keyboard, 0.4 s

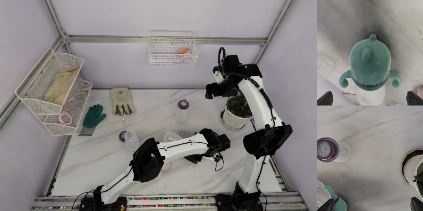R 298 597 580, -9 91 40, 98 1 20, 89. L 185 775 383, -13 86 48, -44 38 -81, 86. Camera 870, 2 76 65, 100 -2 0

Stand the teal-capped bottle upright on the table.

L> a3 f29 w12 x1
